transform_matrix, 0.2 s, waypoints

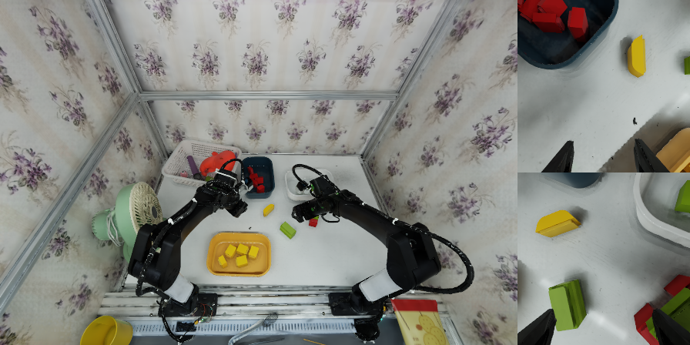R 325 -132 99, 32 35 -88, 48 -86 -17, 85. L 341 129 123, 35 -35 -87, -71 -70 0, 50. Camera -123 64 889, 64 -1 -77, -1 -100 1
right matrix: 0.816 0.479 0.324 0.325 0.366 -0.862 0.351 -0.132 0.447 -0.168 -0.878 0.099; gripper: 0.085
left matrix: 0.609 -0.711 0.352 0.341 -0.617 -0.703 -0.355 0.129 0.499 -0.001 -0.866 0.123; gripper: 0.050

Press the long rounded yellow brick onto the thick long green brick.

right matrix: 0.697 0.581 0.421 0.340 0.417 -0.805 0.421 -0.087 0.583 -0.118 -0.804 0.090
left matrix: 0.606 -0.713 0.353 0.338 -0.617 -0.702 -0.356 0.132 0.501 -0.002 -0.865 0.127
